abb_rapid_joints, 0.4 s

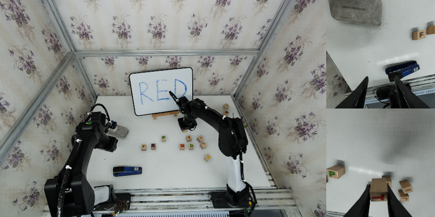R joints 27 122 101 -65 0 15, 377 -102 82, 9 5 -99, 23 -97 -3, 29. L joints 5 74 61 -68 4 21, 231 316 141, 16 -4 -99, -26 -97 -1, 53. Camera -133 50 875, 65 -2 -76, -2 -100 1
T_ROB_R: MoveAbsJ [26.6,122.3,101.3,-64.7,0.1,14.8], vmax, fine, tool0;
T_ROB_R: g_MoveTo 29.0;
T_ROB_L: MoveAbsJ [5.0,74.0,60.7,-68.3,3.5,21.0], vmax, fine, tool0;
T_ROB_L: g_MoveTo 53.0;

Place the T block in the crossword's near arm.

T_ROB_R: MoveAbsJ [38.4,117.5,97.6,-65.9,-0.3,-5.6], vmax, fine, tool0;
T_ROB_R: g_MoveTo 17.5;
T_ROB_L: g_MoveTo 53.6;
